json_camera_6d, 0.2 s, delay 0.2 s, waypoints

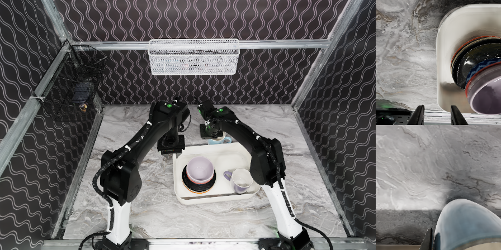R 100 53 1006, -7 34 94, 99 -4 9, 11. L -63 124 827, 0 70 72, 100 -6 6, 31. Camera 894, 0 -62 -78
{"right": {"position": [0.100, 0.053, 1.006], "rotation": [-0.072, -0.940, 0.334, 0.995, -0.043, 0.094], "gripper": 0.011}, "left": {"position": [-0.063, 0.124, 0.827], "rotation": [-0.086, -0.712, 0.697, 0.996, -0.063, 0.058], "gripper": 0.031}}

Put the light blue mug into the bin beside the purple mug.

{"right": {"position": [0.099, -0.025, 0.914], "rotation": [-0.034, -0.994, 0.106, 0.980, -0.012, 0.201], "gripper": 0.000}, "left": {"position": [-0.063, 0.124, 0.828], "rotation": [-0.088, -0.706, 0.703, 0.996, -0.065, 0.058], "gripper": 0.033}}
